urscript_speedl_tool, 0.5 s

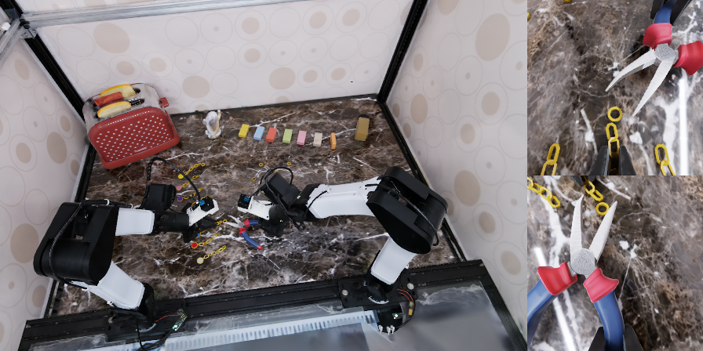R -28 829 400, -51 85 16, 27 -2 96, 13. L -179 845 407, 72 64 25, 32 1 -95, 8. Camera 859, -2 82 57, 100 2 0

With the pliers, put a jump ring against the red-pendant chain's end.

speedl(in_tool([0.001, 0.000, 0.000, 0.00, 0.00, 0.00]), a=5) # right
rq_move(255) # right
speedl(in_tool([0.000, 0.000, 0.000, 0.00, 0.00, 0.00]), a=5) # left
rq_move(243) # left
